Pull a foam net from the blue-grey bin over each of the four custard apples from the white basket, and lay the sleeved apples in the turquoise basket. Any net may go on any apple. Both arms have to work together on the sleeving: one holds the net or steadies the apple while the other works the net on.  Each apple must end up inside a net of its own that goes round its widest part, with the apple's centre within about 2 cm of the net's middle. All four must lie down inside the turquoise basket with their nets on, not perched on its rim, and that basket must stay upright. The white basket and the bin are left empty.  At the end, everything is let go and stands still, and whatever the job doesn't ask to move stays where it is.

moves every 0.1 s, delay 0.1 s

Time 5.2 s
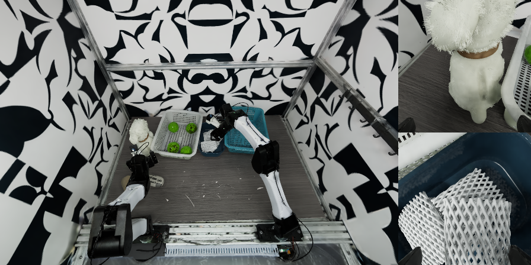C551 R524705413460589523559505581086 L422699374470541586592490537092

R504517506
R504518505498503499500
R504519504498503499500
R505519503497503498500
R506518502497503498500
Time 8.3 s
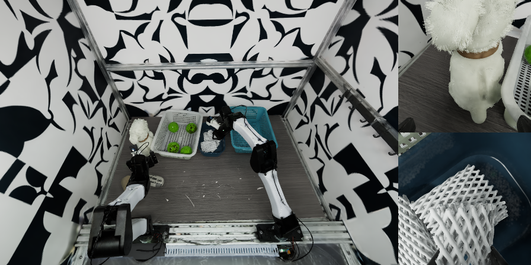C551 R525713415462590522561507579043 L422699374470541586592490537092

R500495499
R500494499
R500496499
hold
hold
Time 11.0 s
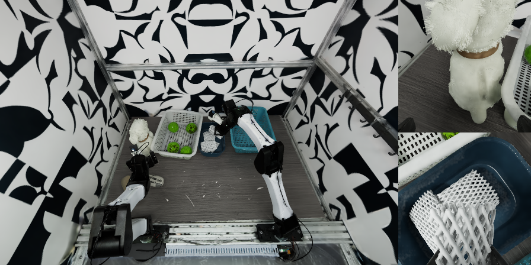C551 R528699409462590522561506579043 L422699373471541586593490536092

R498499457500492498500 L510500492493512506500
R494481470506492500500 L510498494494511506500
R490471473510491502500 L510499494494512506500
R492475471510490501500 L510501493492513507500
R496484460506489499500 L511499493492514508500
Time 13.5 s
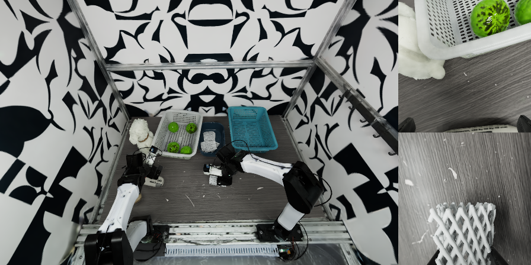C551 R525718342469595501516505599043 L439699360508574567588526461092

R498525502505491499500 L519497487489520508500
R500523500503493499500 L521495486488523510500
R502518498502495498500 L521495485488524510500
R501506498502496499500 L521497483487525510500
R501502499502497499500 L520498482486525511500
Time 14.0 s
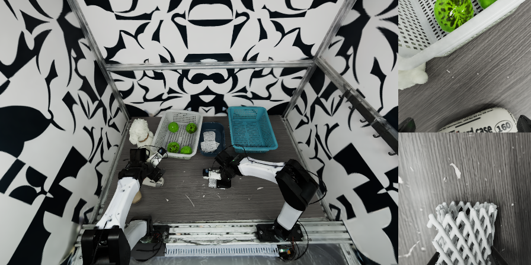C551 R525723343468595501511503599043 L446699356514584553571528436092

R502502497502497499500 L519498481486525511500
R502503497501497499500 L518497480486524511500
R502503497501498499500 L516498480486523512500
R503502497 L515497480486523512500
R503501497 L514498479486523512500
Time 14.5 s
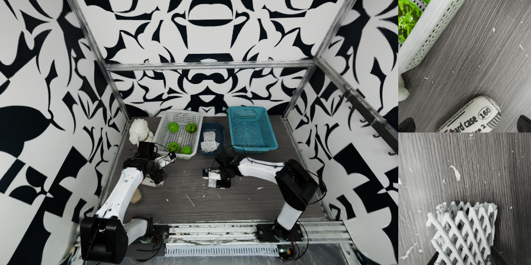C551 R524724343468595502509501600043 L453699351516592536548524416092

R503501497 L512497479486523513500
R503500498 L512497479486523513500
R503500498 L512497479485523513500
R503500498 L510497479486521512500
R503500498 L508497480487518511500
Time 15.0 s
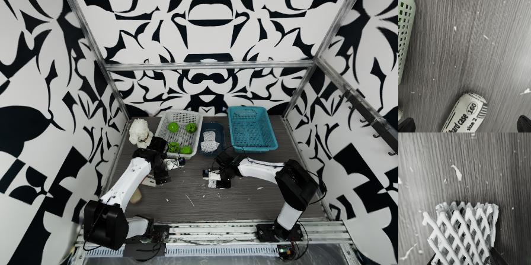C551 R524724343468595502509501600043 L460699346511598517518515403092

R502500499 L505496482489515510500
L501496485492511507500
L501496487492509506500
L502496487492509506500
L504495488492511507500
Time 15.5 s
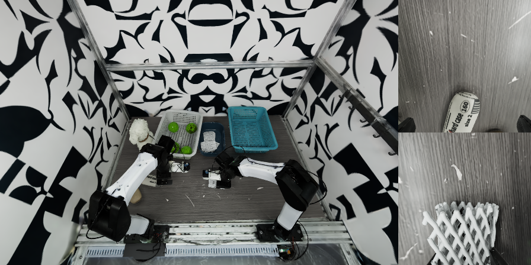C551 R525724342468595502509500600043 L463699343504600507502507400092

L505495488492511507500
L502495488493509506500
L499496490494506504500
L497496491495504503500
L497495493496502502500
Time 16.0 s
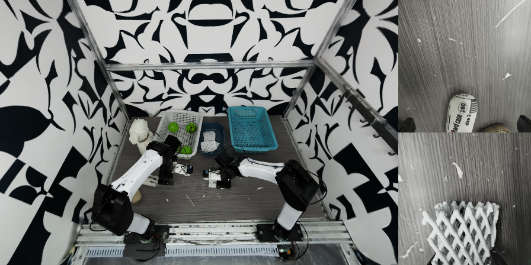C551 R525724342469595502509501600043 L464699341500600503494503400092

L498495494497502502500
L498495494497502502500
L498497495497501501500
L499498496
L500500497
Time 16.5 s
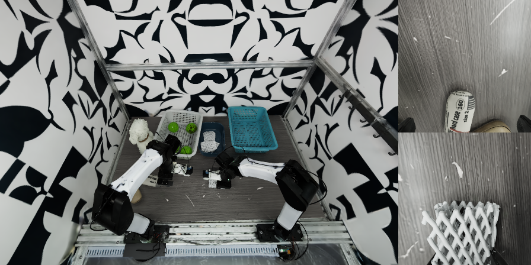C551 R525724342469595502509501600043 L464698340499600501492500400092

hold
hold
hold
hold
R499499500500500500540
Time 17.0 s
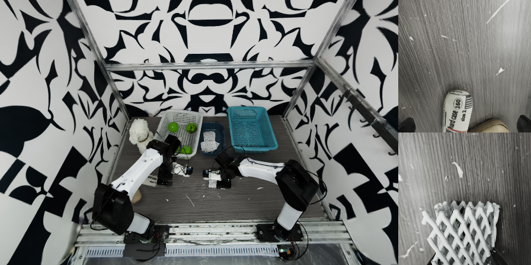C551 R525724342469595502509501600043 L464698340498600500492500400092

R499499500500500500540
R498499501500499500527
R496498503501499501506
R496498503
R496498503
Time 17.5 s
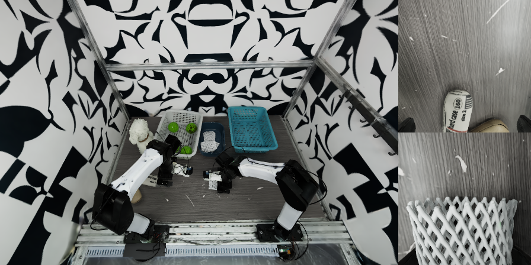C551 R526724341471596501509502600087 L464698340498600500492500400092

R496498503
R496498503
R496498503
R496498503
R500483502501501502500
R504469501500502501500
R507467500
R516464498495509502500
R526468495491515501500
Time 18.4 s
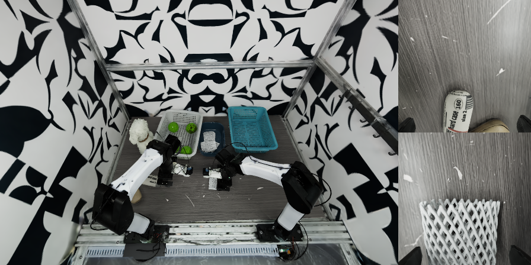C551 R525715343468595503509499600087 L464698340499600500492500400092

R533475493486521501500
R532478492485523502500
R530482491484524503500
R529484490483525504500
R529484490483525504500
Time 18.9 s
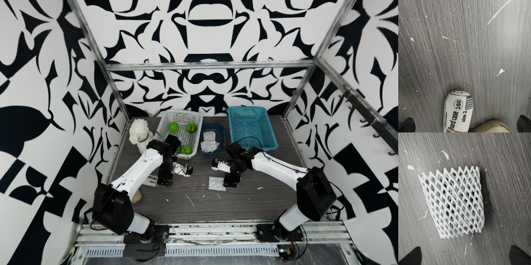C551 R537707343467594500534512593087 L464698340499600500492500400092

R528484489483525504500
R527484488483525504500
R526483489483525504500
R526482489483525505500
R526482490484525505500
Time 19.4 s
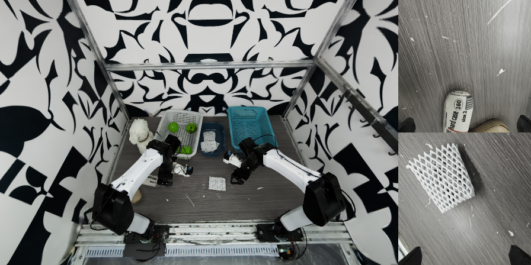C551 R548702343463593495560527576087 L464698340499600500492500400092

R525481490484525505500
R525481489484525505500
R524480489484525505500
R524481489484525505500
R524481489484525505500
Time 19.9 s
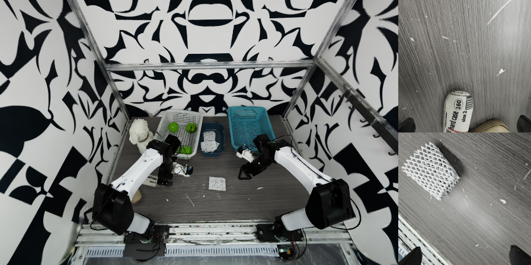C551 R559696343458590494578539549087 L464698340499600500492500400092

R523481489484524505500
R523481489484524505500
R523480488484524506500
R514485488487518505500
R506490488491511504500
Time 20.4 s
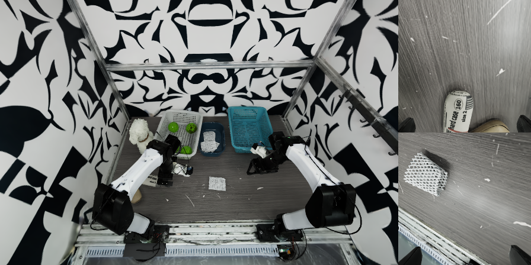C551 R569691343453588495586548517087 L464698340499600500492500400092

R499493489494505503500
R498494491496503503500
R498494493497503503500 L514502500
R498494494497503503500 L529505501
R498495495498502502500 L537506503
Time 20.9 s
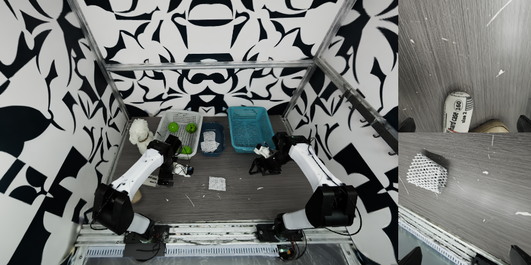C551 R569690341451587493586550514087 L469699338498600499489499401092

R499497497 L540505507
L542503510502496499500
L540503509502496499500
L541504508502496499500
L542505508501495499500
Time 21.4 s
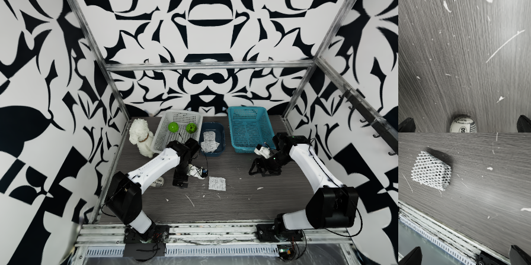C551 R568689340450586492585551513087 L485702339498600499488498401092

L541504508502495499500
L542504508502495499500
L542505507501496499500
L540504507501496499500
L542505507501496499500
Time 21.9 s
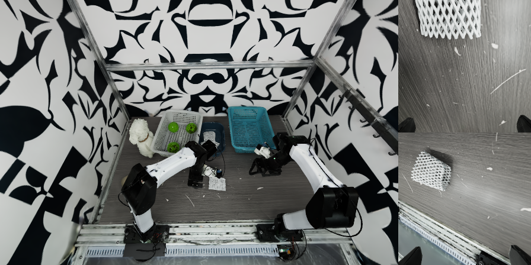C551 R569689340450586492585551513087 L501704341498600499489499401092

L541505506501496499500
L539505506501497500500
L525504504500497500500
L519504503500497501500
L516503503499497501500
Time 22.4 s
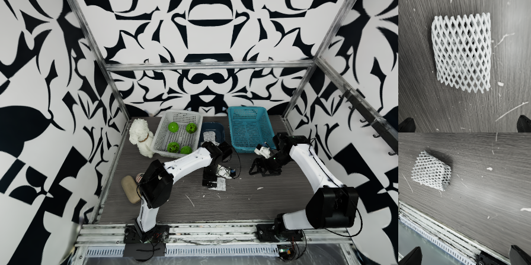C551 R569689340450586492585551513087 L514706342499600500490500400092

L518502503
L516503502
L511503501
L509503501
L508503501
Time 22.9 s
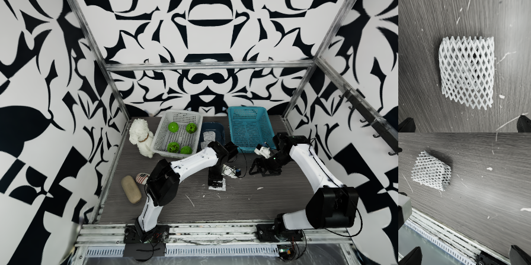C551 R569689340450586492585551513087 L521707343500600500491500400092

L508503501
L509503501
L507503501
L504503501
L501503500
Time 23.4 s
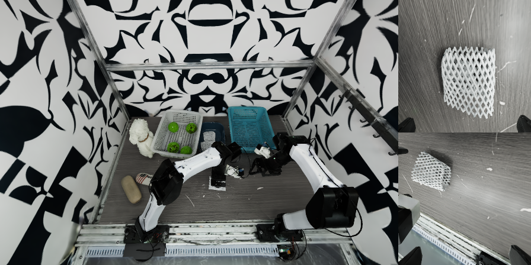C551 R569689340450586492585551513087 L524707343500600500491500400092

L500502501
L501502501
L501502501
L501502501
hold
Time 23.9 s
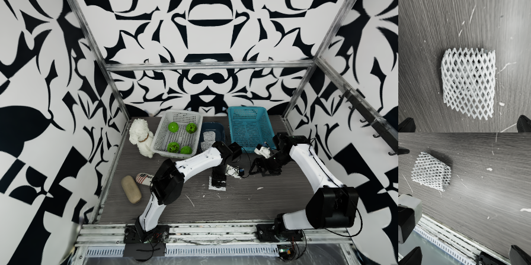C551 R569689340450586492585551513087 L524708343499600500492500400092

hold
hold
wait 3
L498515499500501501500
L496528498
L496531498500502501500
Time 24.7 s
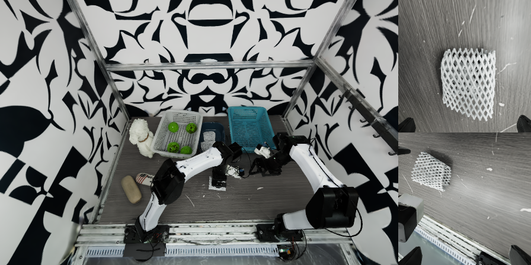C551 R569689340450586492585551513087 L524710342498600499492499400092

L497531499
L502526502502502499500
L501526502
L501522501
L500520501
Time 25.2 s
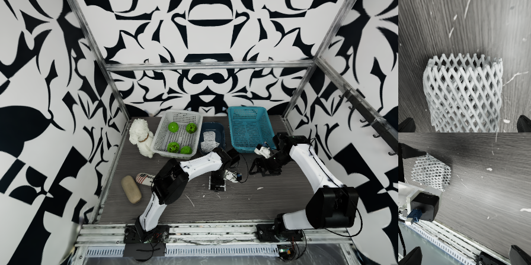C551 R569689340450586492585551513087 L522720341497600498492498400092

L500517502
L499516501
L498516501
L498515501
L498515501
